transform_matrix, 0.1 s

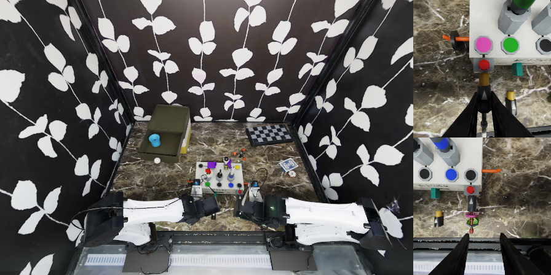R 110 -133 125, 41 0 -91, 0 -100 0, 51. L 151 97 73, 52 -6 -85, -4 -100 5, 22. Camera -118 68 886, 63 -1 -77, 0 -100 1
right matrix: 0.910 0.001 0.415 0.110 -0.001 -1.000 0.004 -0.133 0.415 -0.004 -0.910 0.125; gripper: 0.051
left matrix: 0.854 -0.036 0.520 0.151 -0.006 -0.998 -0.059 0.097 0.521 0.047 -0.852 0.073; gripper: 0.022

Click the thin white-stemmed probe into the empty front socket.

right matrix: 0.910 0.002 0.415 0.109 0.000 -1.000 0.005 -0.133 0.415 -0.004 -0.910 0.125; gripper: 0.052
left matrix: 0.853 -0.036 0.520 0.155 -0.007 -0.998 -0.058 0.096 0.522 0.046 -0.852 0.073; gripper: 0.012
